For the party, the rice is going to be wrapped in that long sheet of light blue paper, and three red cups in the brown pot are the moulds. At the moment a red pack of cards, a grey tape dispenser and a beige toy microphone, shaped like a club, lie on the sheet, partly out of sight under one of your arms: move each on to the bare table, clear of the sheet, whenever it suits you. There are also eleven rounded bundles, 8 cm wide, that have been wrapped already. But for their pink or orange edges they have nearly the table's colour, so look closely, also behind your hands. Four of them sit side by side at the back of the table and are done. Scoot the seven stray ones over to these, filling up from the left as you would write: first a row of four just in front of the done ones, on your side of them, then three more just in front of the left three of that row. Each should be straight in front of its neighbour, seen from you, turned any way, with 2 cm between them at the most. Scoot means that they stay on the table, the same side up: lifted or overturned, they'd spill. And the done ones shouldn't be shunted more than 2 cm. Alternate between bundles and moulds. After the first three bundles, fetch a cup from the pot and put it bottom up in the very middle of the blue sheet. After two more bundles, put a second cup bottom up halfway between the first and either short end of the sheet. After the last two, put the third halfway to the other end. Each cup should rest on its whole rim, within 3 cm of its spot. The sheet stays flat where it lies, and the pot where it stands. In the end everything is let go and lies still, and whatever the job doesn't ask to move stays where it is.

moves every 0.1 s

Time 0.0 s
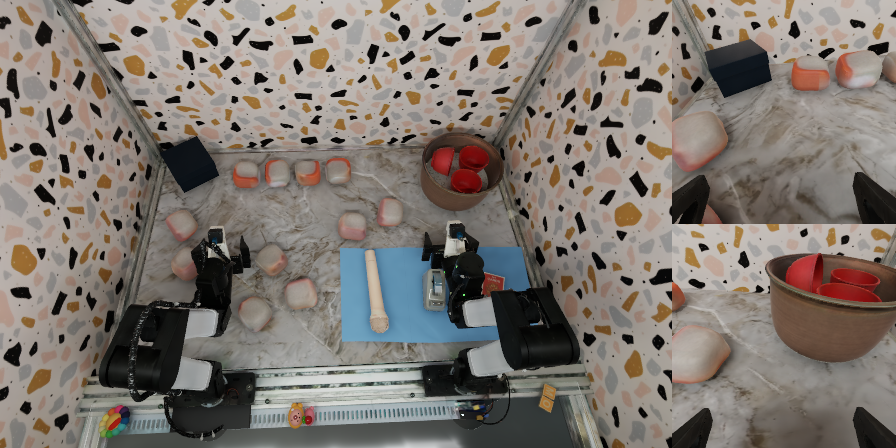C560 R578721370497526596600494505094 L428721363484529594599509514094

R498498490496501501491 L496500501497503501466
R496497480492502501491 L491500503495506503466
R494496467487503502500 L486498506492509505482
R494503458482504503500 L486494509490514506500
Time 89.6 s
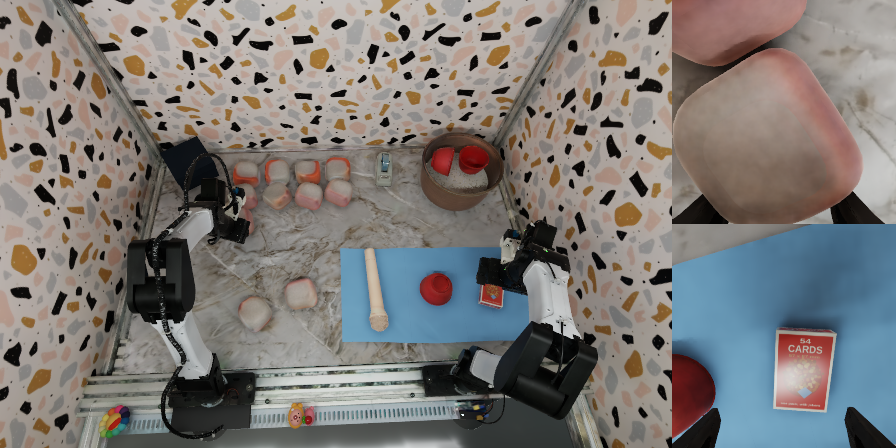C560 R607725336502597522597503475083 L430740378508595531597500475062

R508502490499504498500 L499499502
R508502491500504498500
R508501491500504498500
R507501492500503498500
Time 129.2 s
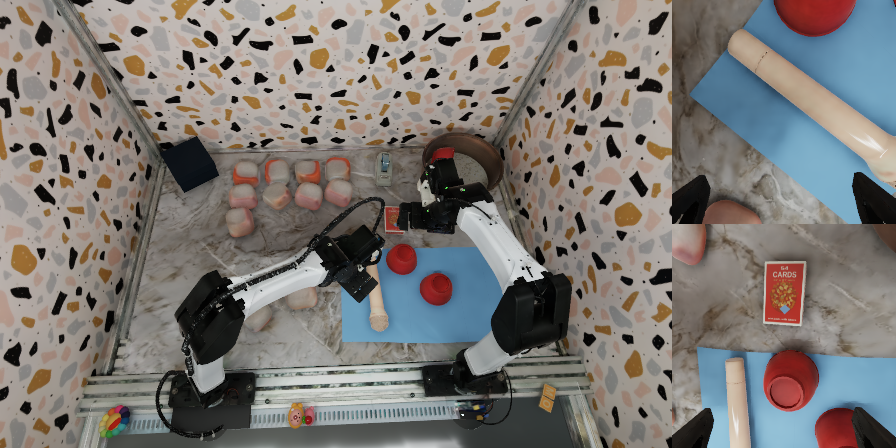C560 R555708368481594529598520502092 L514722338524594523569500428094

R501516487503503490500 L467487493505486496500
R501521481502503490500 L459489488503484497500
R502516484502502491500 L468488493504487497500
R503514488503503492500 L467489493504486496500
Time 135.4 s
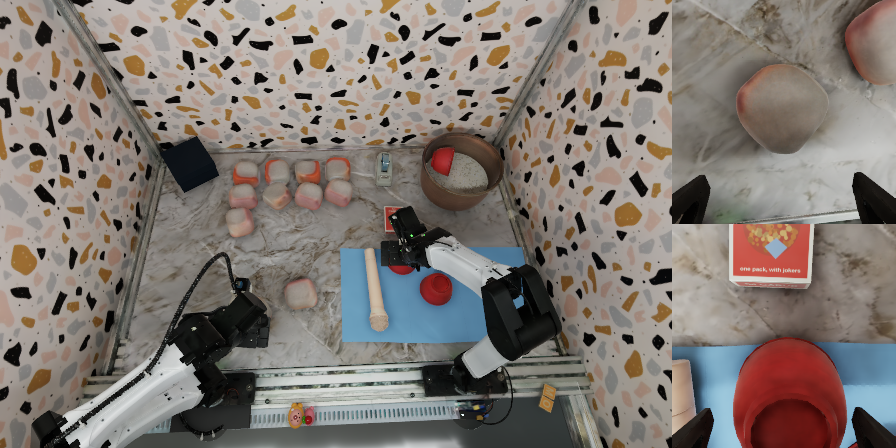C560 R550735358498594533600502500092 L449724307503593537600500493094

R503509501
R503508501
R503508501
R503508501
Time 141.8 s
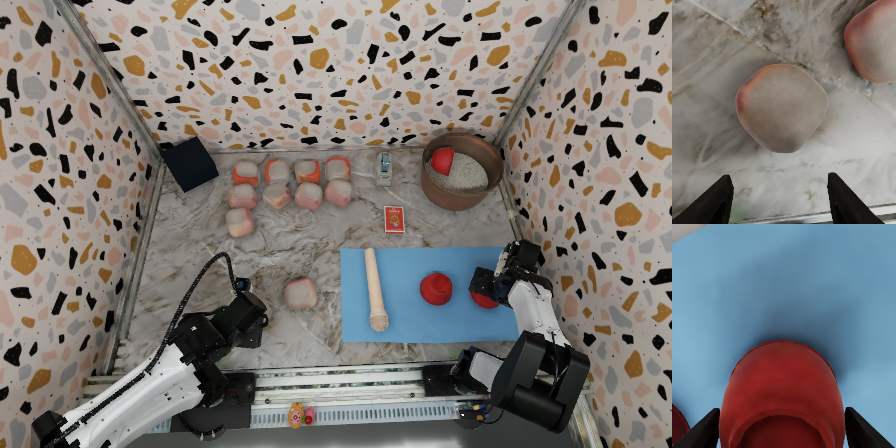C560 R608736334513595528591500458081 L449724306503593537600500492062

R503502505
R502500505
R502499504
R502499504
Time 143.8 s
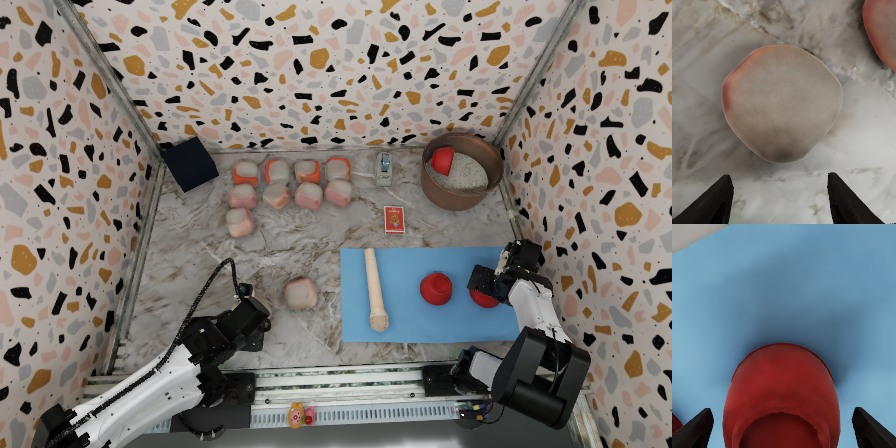C560 R608736335513595530591501458093 L449733306502593535600501492062

R499488497 L503525514
R498476495 L505518525502499498500
R497463495 L507510537502499498500
R495456494500500501500 L509506542503500497500
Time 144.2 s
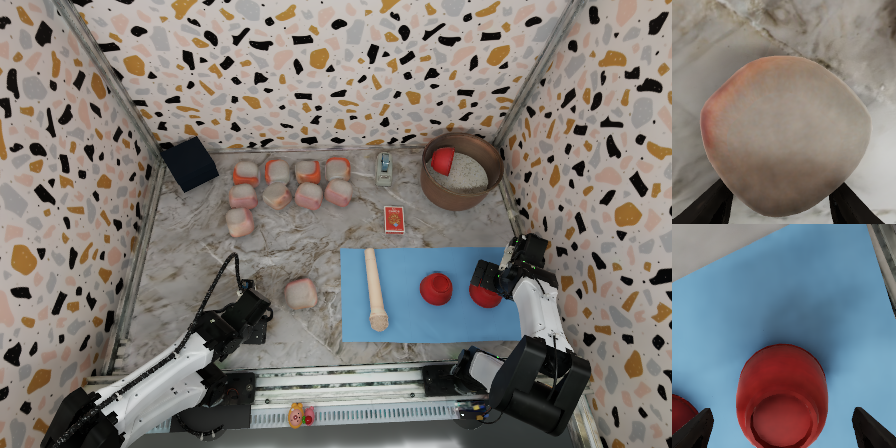C560 R609728337514594532591501458093 L448740311499595532600502497062

R493459490 L512500544504502497500
R492466498498501506500 L514495550506502496500
R490472507499501510500 L515493554507502496500
R491478512499501511500 L513493551506502496500
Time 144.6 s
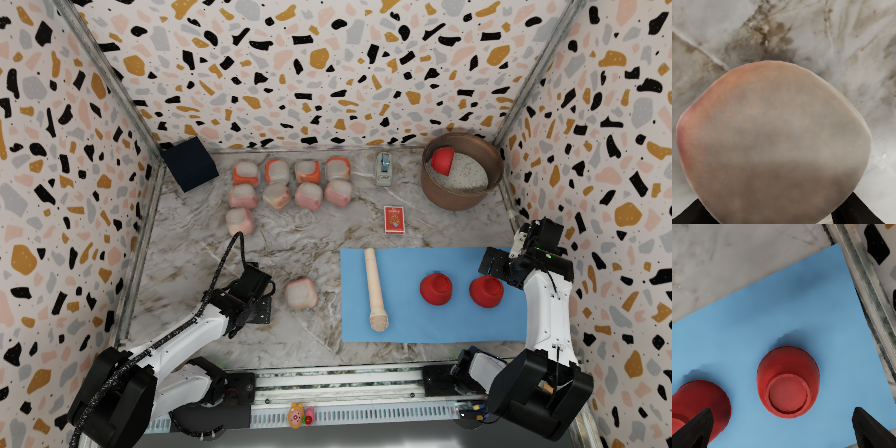C560 R609714340511593535591505459093 L449741323498595530600503498062

R490483521500501513500 L513494549506501497500
R490486527501501515500 L512495547506501497500
R490486533503502516500 L511496547505501498500
R490485537504502517500 L510496547505500498500
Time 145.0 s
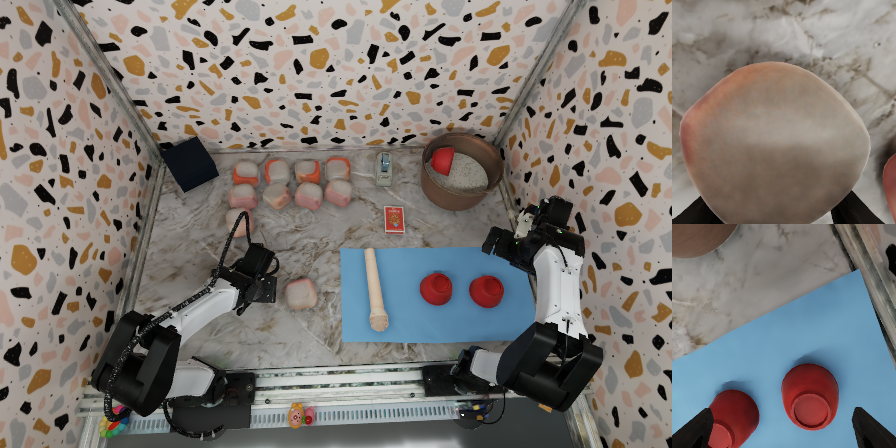C560 R608709350500593537589516458093 L452741336498595531600502499062

R489484537505502517500 L510496547505500498500
R489483539505501517500 L510496546504500498500
R489489525503501514500 L507496534504500498500
R488488525503501514500 L507497533504500498500
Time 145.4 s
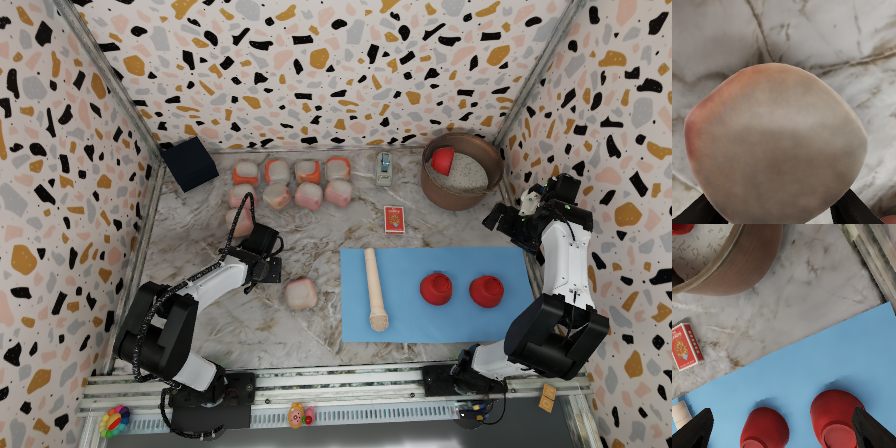C560 R607704362489590542586530458093 L454740348499595532600501500062

R487487527503501515500 L506498534503500498500
R488483536505501516500 L507499541502499499500
R489489526503500513500 L505499531
R487490525503500514500 L504499527
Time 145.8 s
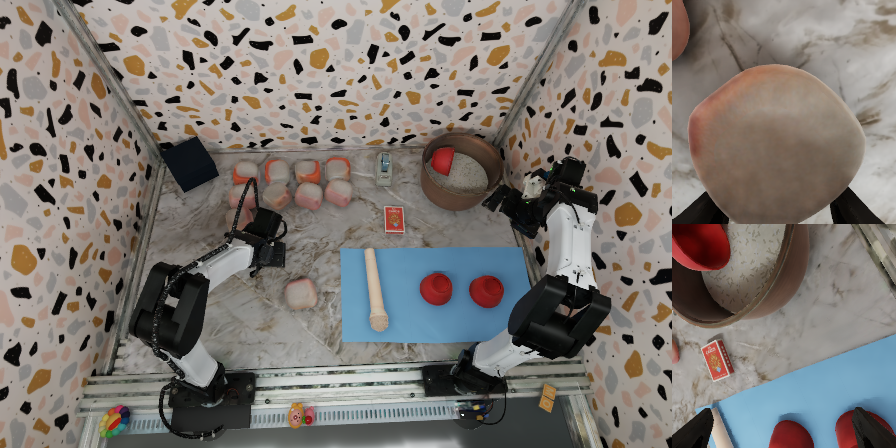C560 R606700373480586546581541459093 L456740359499594533600501501062

R487487528503500515500 L502500525501499500500
R488483537504500516500 L503500532
R488488527503500513500 L502500525
R486489526503500514500 L501501520
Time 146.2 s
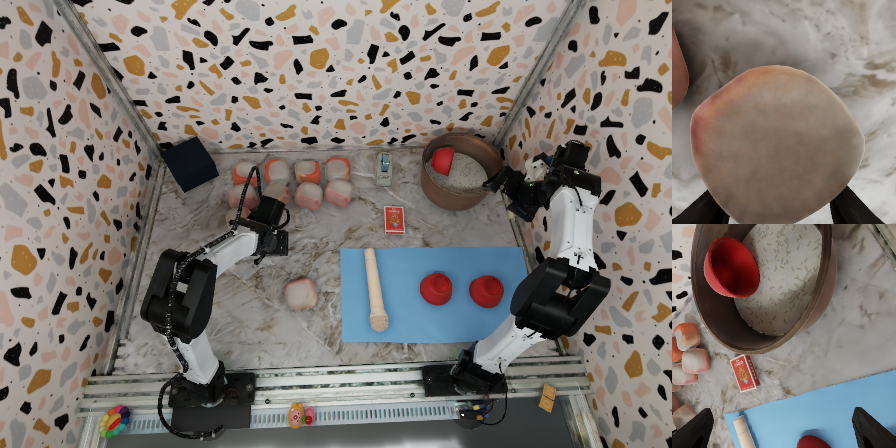C560 R606695383471582550576551460093 L457740367499594533600500503062

R486488528503500516500 L500501518499500500500
R488483538504500517500 L501501522
R488489527503500514500 L500501517
R486492526502500515500 L499502513500499500500
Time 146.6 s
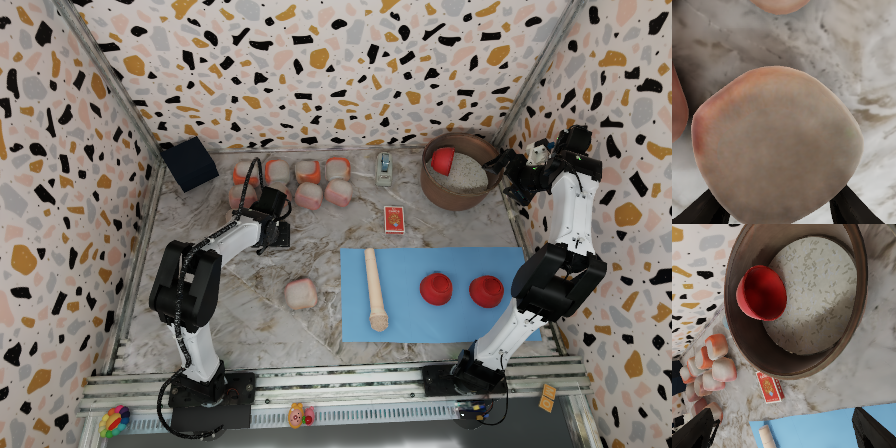C560 R605691394463575554569561462093 L458739373499594533600500503062

R485491530503500516500 L499502510
R487487541505499517500 L499502514
R487496543505499518500 L499502514
R487503542505499519500 L499502511
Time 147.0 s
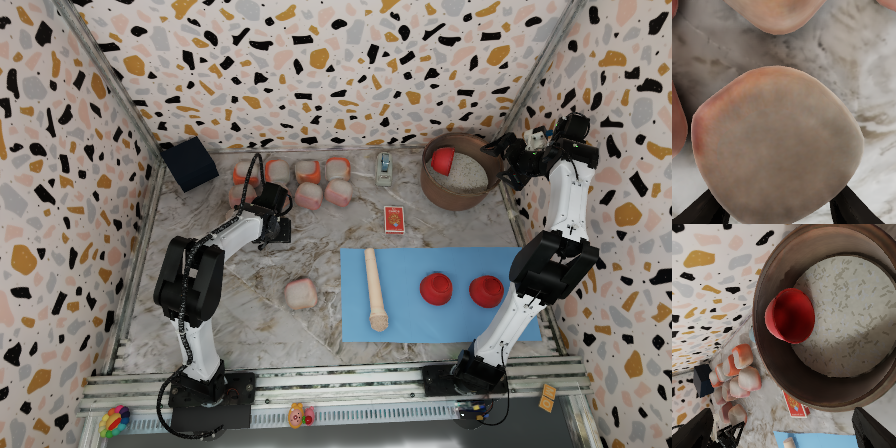C560 R604689406454567558560572464093 L458740376499595533600500504062

R487507539504500518500 L498502509
R488503529504499514500 L498503506
R489501525505499512500 L498503505
R490499522505499510500 L498503504
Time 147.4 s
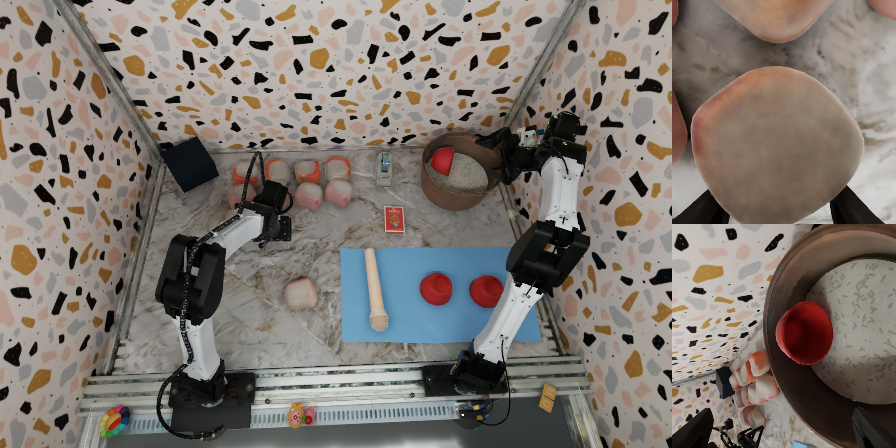C560 R602693415447560560550579464093 L458740377498595532600500504062

R491500523506499509500 L498502504
R491503521505498508500 L498502504
R491504518504498508500 L498502504
R492502515504498507500 L498502504
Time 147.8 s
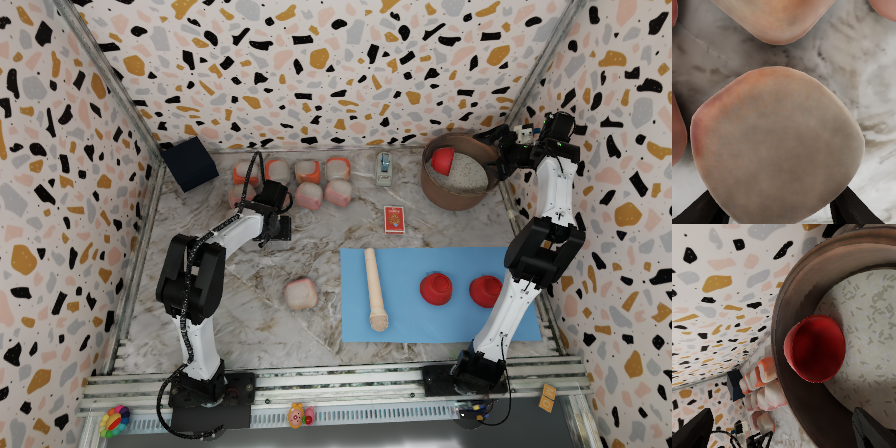C560 R602695420444555562545583466093 L458740378499595532600500504062

R492500513504498506500 L498502503
R492499512504498505500 L498502503
R492500513504498505500 L499501503
R492501513503498505500 L499500503
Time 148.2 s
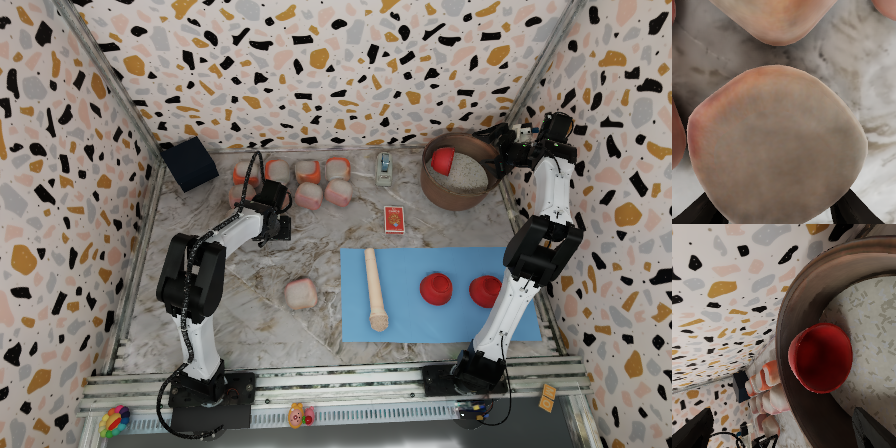C560 R601696423443552563542585468093 L458740378499595532600500503062

R492501510503498504500 L499500502
R492500506502498503500
R492498504502498503500
R492499503501498503500
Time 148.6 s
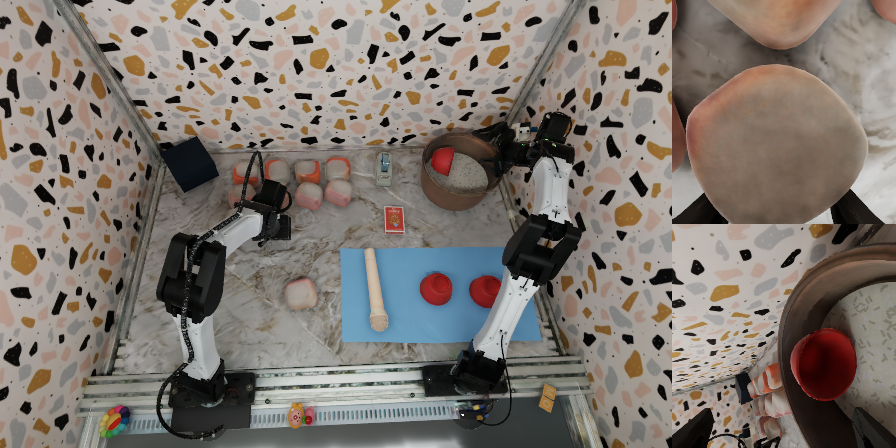C560 R601696425443551564541586468093 L458740378499595532600500504062

R492499502501497502500
R492500502501497502500
R493500502501498502500
R496501501
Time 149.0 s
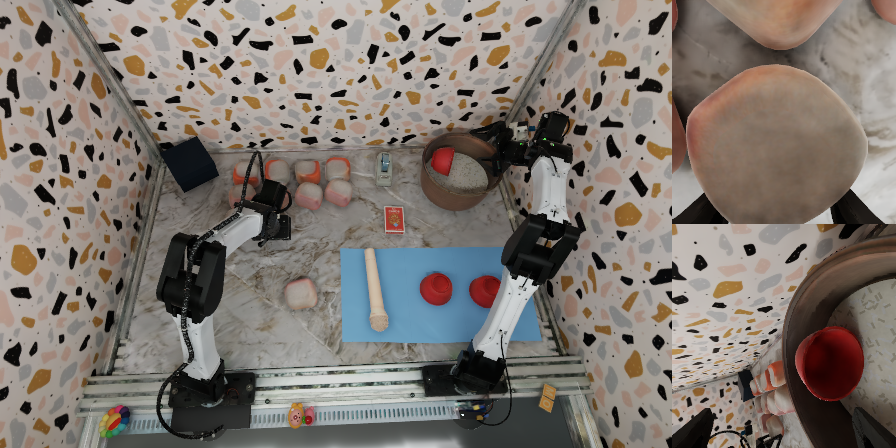C560 R599696425441550563540587470093 L458740378499595533600500504062

hold
R501502500
R501503499
R501504499
R501504499
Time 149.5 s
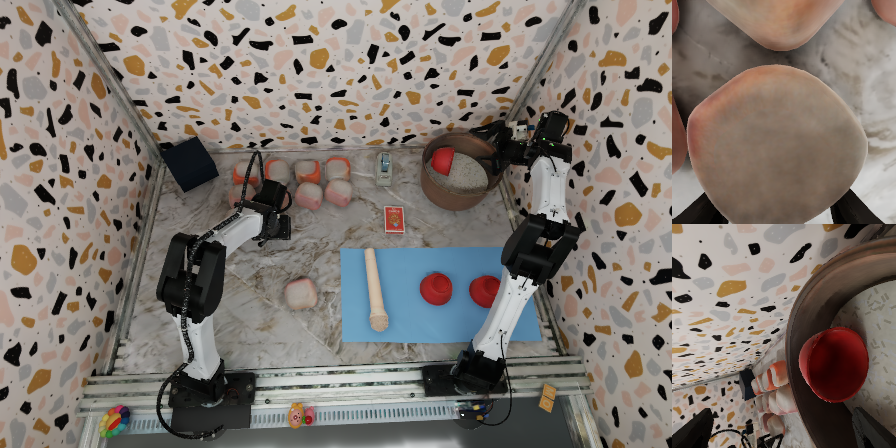C560 R599695425440549563539587471093 L458740379499594533600500504062

R501503499
R501502499
hold
hold
hold
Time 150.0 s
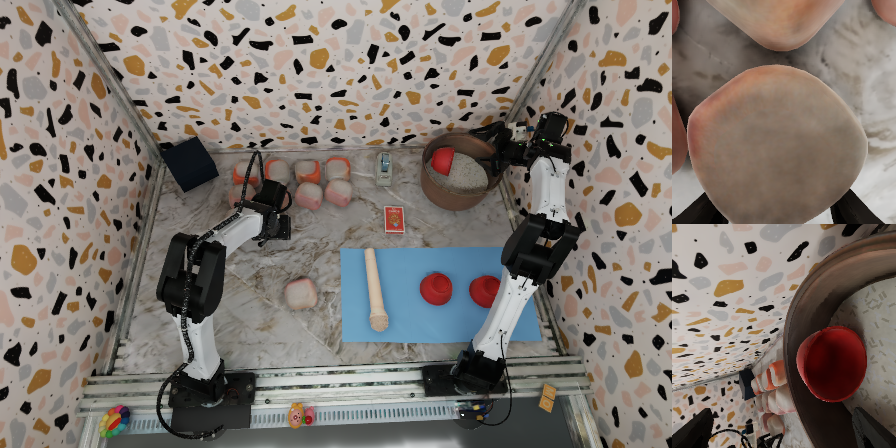C560 R599696425440549563539587470093 L458740379499594533600500504062

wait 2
R501500500500500500495 L500492497
R501500500500500500495 L500484494
R500499500500500499493 L500475486
R500499500500500500493 L501466479
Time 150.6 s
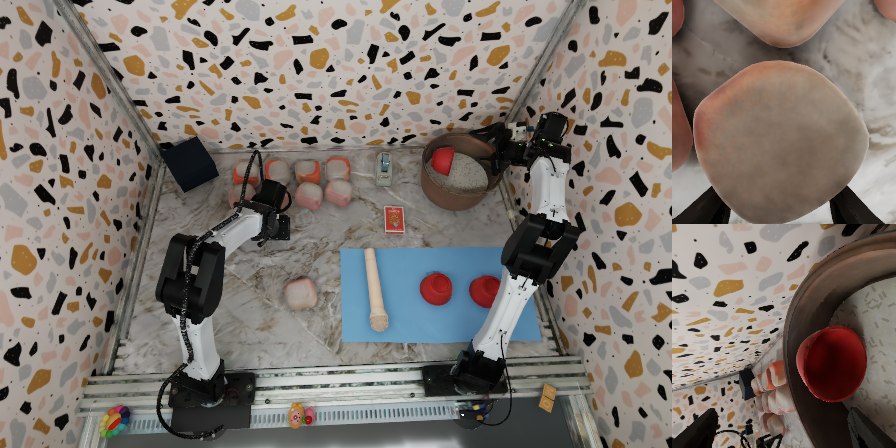C560 R599696425440549563539587470085 L457738378498594533600501504062

R500500500500500500493 L503460469
R501499500500500500493 L506462461
R500499500500500500493 L508469457
R500499500500500499493 L510479453497501500500
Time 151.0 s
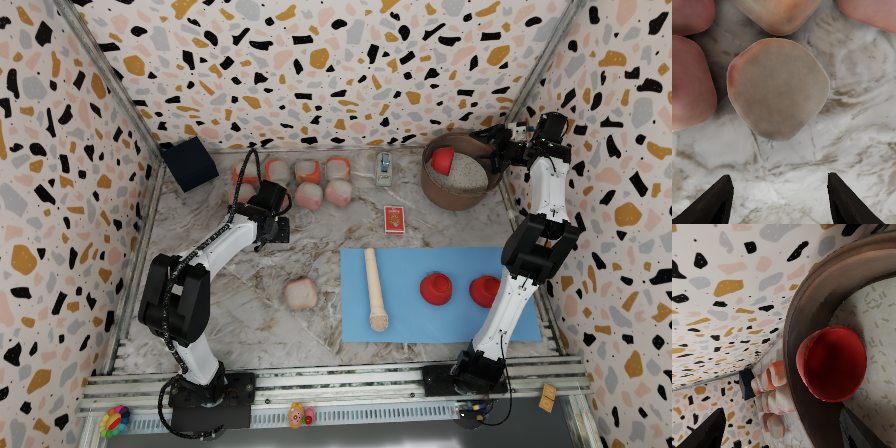C560 R599696425440549563539587470075 L459727369498593536600501503062

R500499500500500500493 L510485451497501500500
R500499500500500500493 L511489448497501500500
R500499500500500499493 L513488450
R500499500500500499493 L513488451
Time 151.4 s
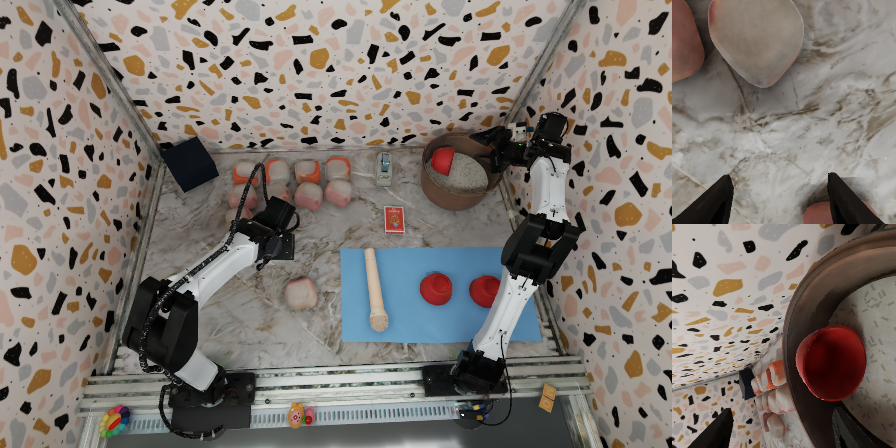C560 R599696425440549563539587469065 L464723356499593536600501501062

R500499501501500499493 L513489451498500499500
R501499501501500499493 L511491450
R501499501501500499493 L510493450498500500500
R501499501501500499493 L509495450
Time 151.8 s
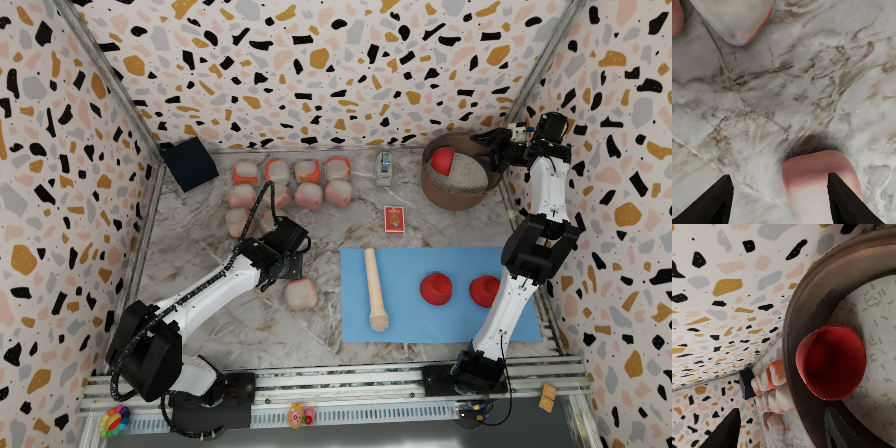C560 R599696425440549563539587469055 L470720342501593537600500497062

R501499501501500499493 L509499450
R501499501501500499493 L508503451498498501500
R501499501501500499493 L505506454
R501499501501500500493 L500505466498497501500
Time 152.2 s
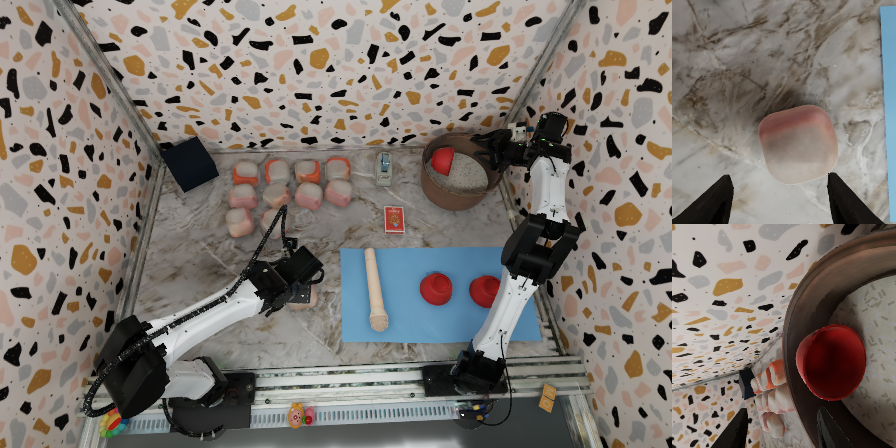C560 R599696425440549563539587470045 L476721329502593537600500495062

R501499501500500500493 L498506473499497501500
R501499501500500500493 L498506476499497501500
R500500500500500500493 L499507476
R499503498499500500493 L500506479
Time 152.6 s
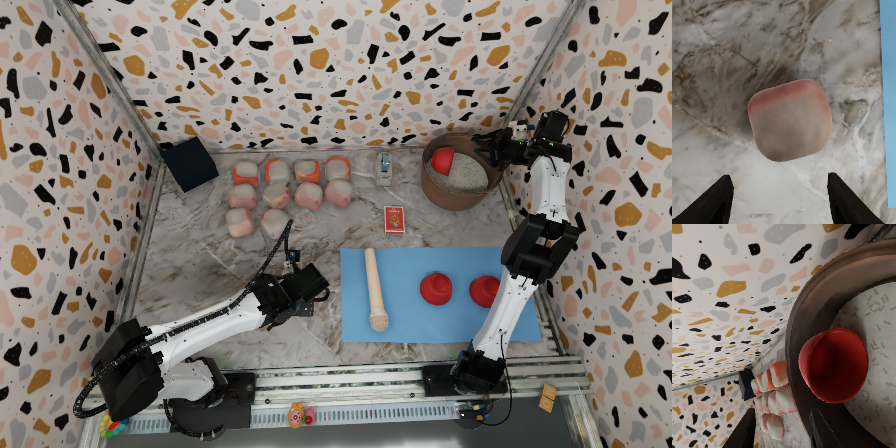C560 R599695426440549563540587471035 L478723322502593537600500496062

R499503498499500500493 L498505482
R499503498499500500493 L497504485
R499503498 L498503486
R500502499 L498503487499499501500
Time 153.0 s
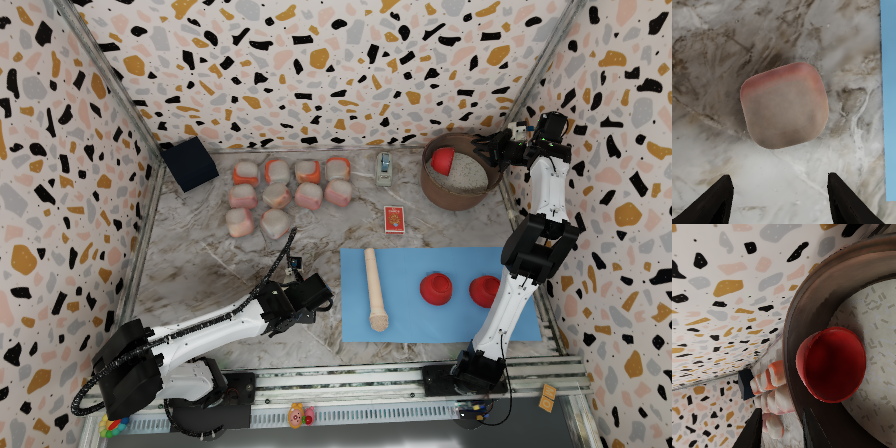C560 R599696425440549563540587470027 L479724319501593537600500497062

L497503487
R500498500 L497503487
R499498500 L496502490
R500498500 L496501492
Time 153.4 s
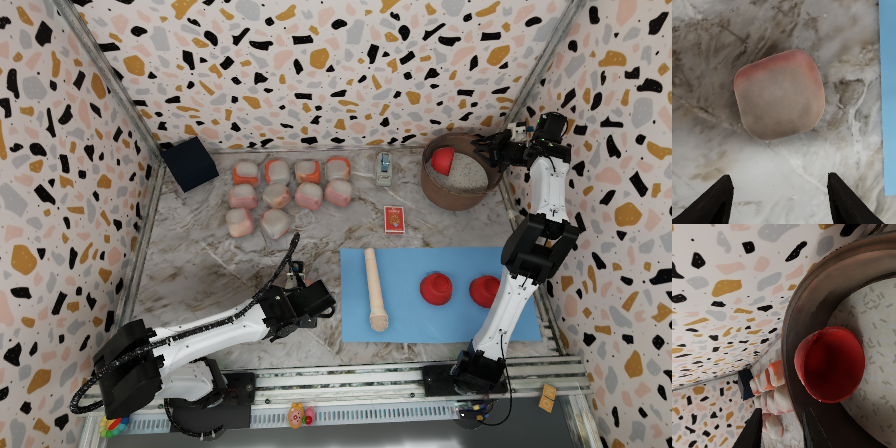C560 R599697425440549563540587470027 L480725317501593537600500497062

R500498499 L495500494
R500498499 L495500494
R500498500 L494500494
R500496500 L495500494
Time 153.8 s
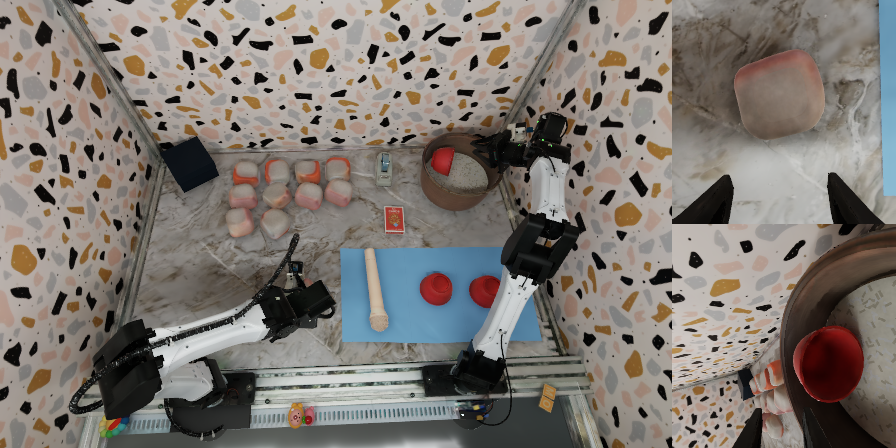C560 R599697425440550563540587469027 L480725317501593537600499497062

R500496500 L494501494
R500496500 L495501496
R500496500 L496501497
R500496500 L498501498
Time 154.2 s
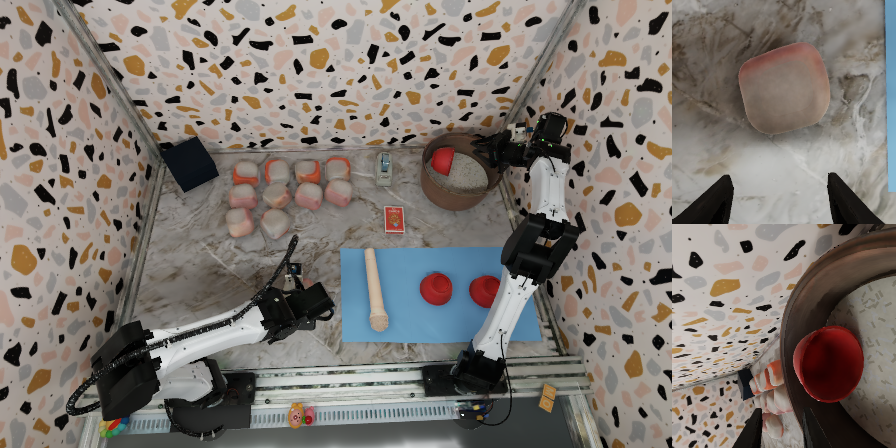C560 R599697425440550563540587469027 L479725316500593536600501497062

R500496500
R500496500
R500496500
R500497500
R500497500 L501509501
R500497500 L502517501
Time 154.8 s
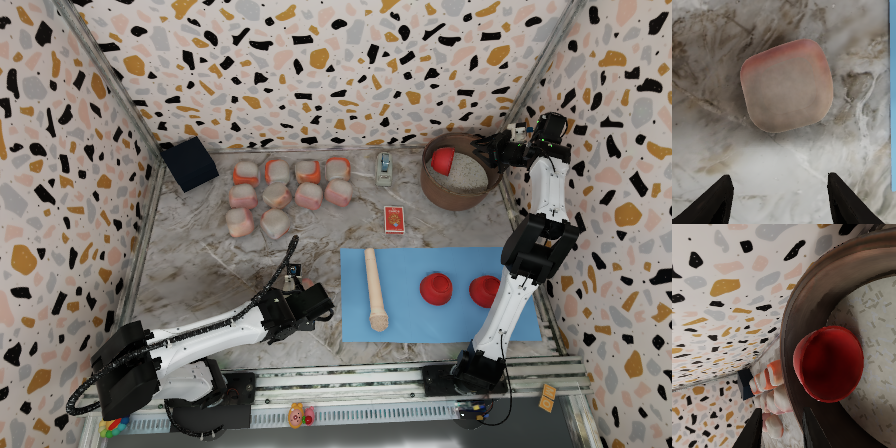C560 R599697425440550563540587469027 L478726315500593536600501497062

R500497500 L504525502
R500497500 L508528504501499499500
R500497500 L509529507
R500497500 L510529510502499497500
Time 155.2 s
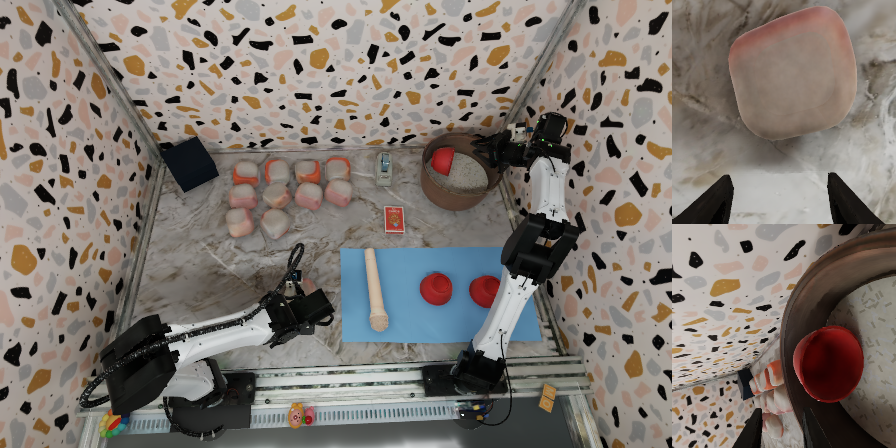C560 R599697425440550563540587469027 L477735315498594535600503498062

R500497500 L510522521502499497500
R499497500 L510515531502500497500
R500497500 L510507543502500497500
R500497500 L512502548501501497500
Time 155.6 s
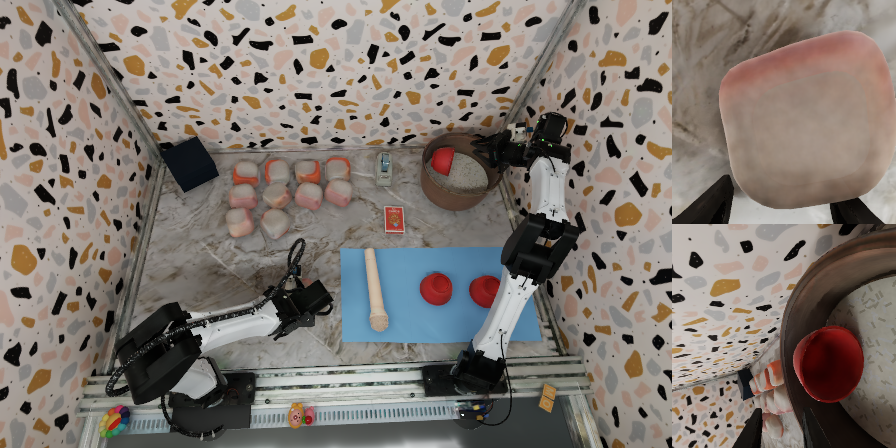C560 R599697425440550563540587469027 L476740322495594535600505501062

R500497500 L516498545501502496500
R500497500 L517497547501503495500
R500497500 L515498547500503496500
R500498500 L513499545500502497500
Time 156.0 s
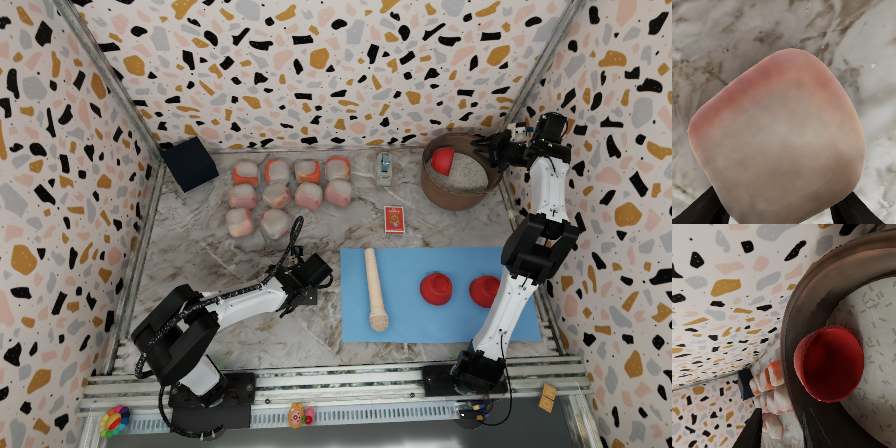C560 R599697425440550563540587470027 L478740335496594534600503503062

L513499546500502497500
L513499547500503497500
L512499545500502497500
L511499546500502497500
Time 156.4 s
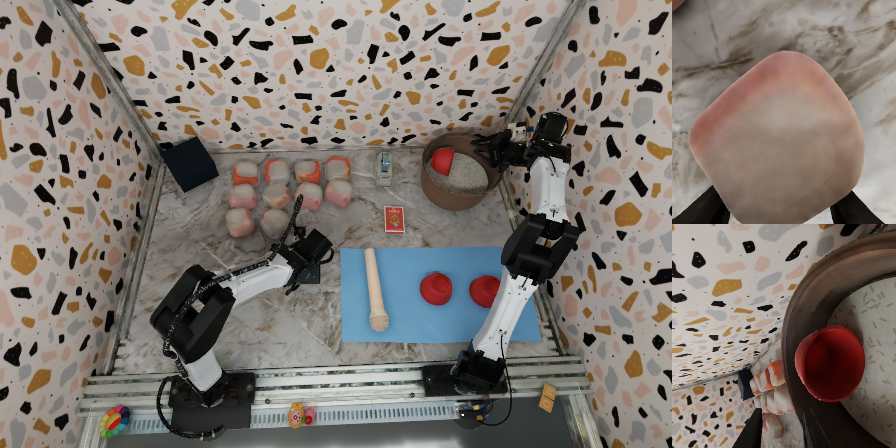C560 R599696425440549563540587470027 L479740349496594534600503504062

L509500546500502497500
L508501543499502498500
L507501544
L507501543
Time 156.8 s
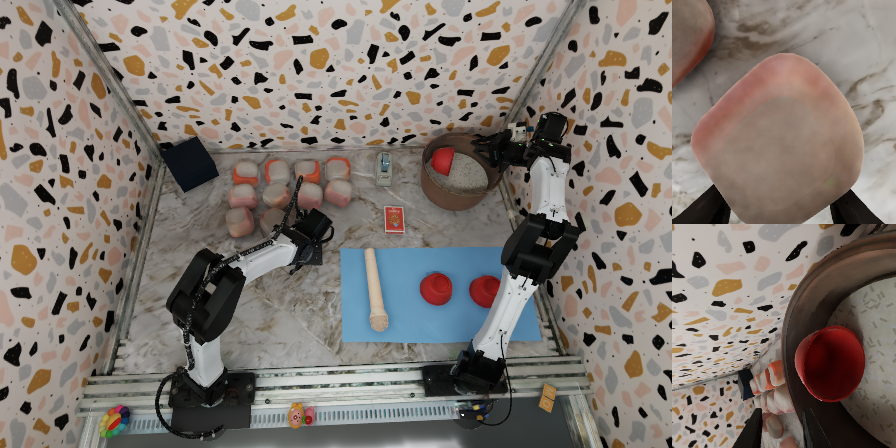C560 R599696425440549563540587470027 L480740362496594534600502504062

L506502541499501498500
L505502529
L504503524
L504503521
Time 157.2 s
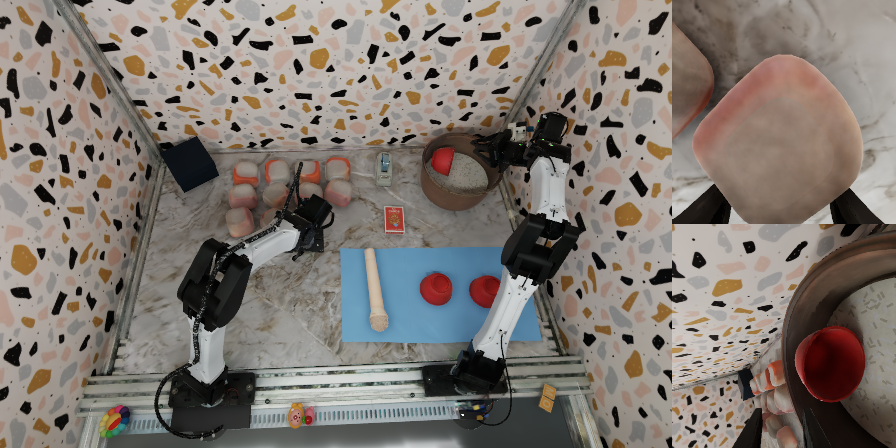C560 R599696425440549563540587470027 L481739370496594534600502505062

L504503524
L504503523
L503503520
L503504518
